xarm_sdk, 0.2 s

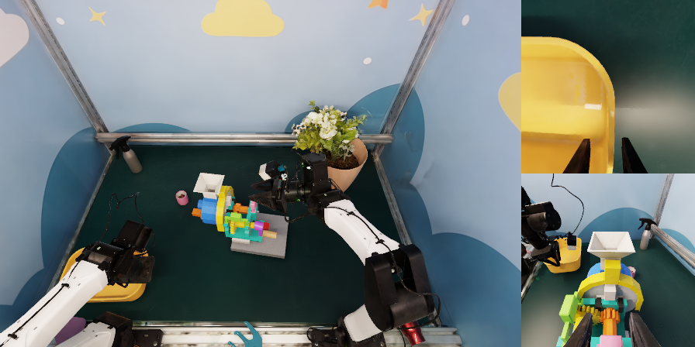R 338 -50 255, 16 96 -25, 99 -16 2, 37. L 175 286 78, 24 11 -96, 4 -99 -11, 30. Camera -117 -63 898, 63 0 -77, 0 -100 0
right.set_servo_cartesian([338.5, -50.0, 255.5, 174.5, -75.6, 86.4])
right.set_gripper_position(323)
left.set_servo_cartesian([174.5, 286.0, 77.7, -173.6, -13.9, 0.8])
left.set_gripper_position(262)

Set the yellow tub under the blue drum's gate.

right.set_servo_cartesian([338.3, -49.8, 255.4, 174.8, -75.7, 86.2])
right.set_gripper_position(320)
left.set_servo_cartesian([181.3, 282.9, 70.0, -174.7, -15.1, 0.0])
